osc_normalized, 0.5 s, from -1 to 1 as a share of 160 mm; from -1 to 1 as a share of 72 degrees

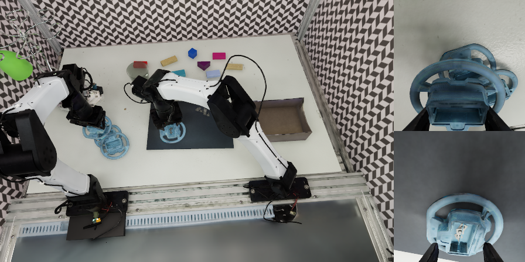R 261 56 44, -1 -2 -100, 26 -96 2, 47. L 259 318 88, -1 0 -100, -26 -97 1, 59. Camera -182 -31 836, 46 -1 -89, -7 -100 -2

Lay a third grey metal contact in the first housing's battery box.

[-0.012, -0.012, 0.076, 0.036, -0.019, 0.317, -0.73, 0.000, 0.000, 0.000, 0.000, 0.000, 0.000, -0.12]
